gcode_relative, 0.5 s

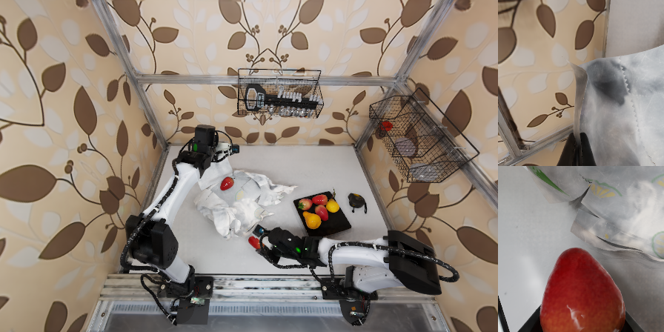R 141 18 61, 34 59 -74, 87 -50 0, 53. L 470 227 291, 84 4 -53, -54 2 -84, 2. Camera -122 69 890, 62 0 -78, 1 -100 0

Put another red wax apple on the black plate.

T1 G91 G1 X0.3 Y-18.2 Z43.4 A-0.8 B0.4 C-1.0 S29.8
T2 G91 G1 X0.0 Y0.0 Z0.0 A0.0 B0.0 C0.0 S0.0
